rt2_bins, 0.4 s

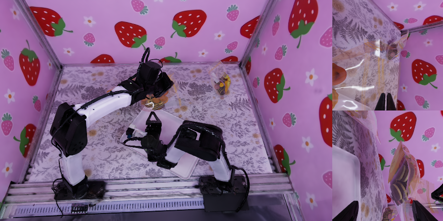R 286 -2 113, 100 5 -9, 9 -15 98, 72. L 400 -93 231, 57 -63 -53, 8 -59 80, 3. Camera -182 -36 913, 54 -4 -84, -4 -100 2

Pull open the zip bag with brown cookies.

0 91 121 123 129 128 128 61 129 130 128 129 125 126 255
